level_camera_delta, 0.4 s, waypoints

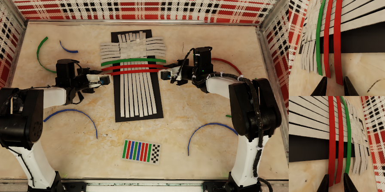R 101 824 483, -71 54 45, -2 -65 76, 26. L -181 838 460, 55 58 60, 14 65 -75, 26. Camera 859, 1 92 40, 100 -1 0

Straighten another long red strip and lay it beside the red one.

R521481484496509498499 L492475483499500498499
